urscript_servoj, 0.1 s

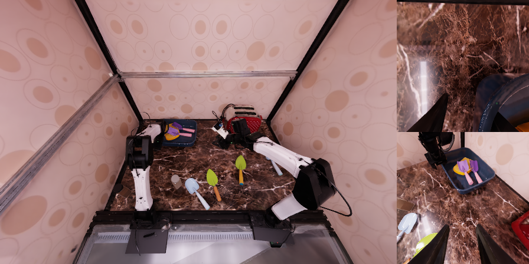R joints 31 95 72 -22 -25 -22, 382 -46 196, 40 66 -64, 85 -53 -1, 45. L joints 0 131 101 -58 -23 -89, 444 372 31, 3 40 -92, 100 -1 3, 50. Camera -54 64 798, 64 -1 -77, -1 -100 0
servoj([0.5403, 1.6584, 1.2652, -0.3792, -0.4291, -0.3828]) # right
rq_move(124) # right
servoj([0.0048, 2.2808, 1.7581, -1.0048, -0.4078, -1.5591]) # left
rq_move(113) # left

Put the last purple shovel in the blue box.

rq_move(123) # right
servoj([-0.0117, 2.2370, 1.7600, -0.9594, -0.4214, -1.5543]) # left
rq_move(111) # left
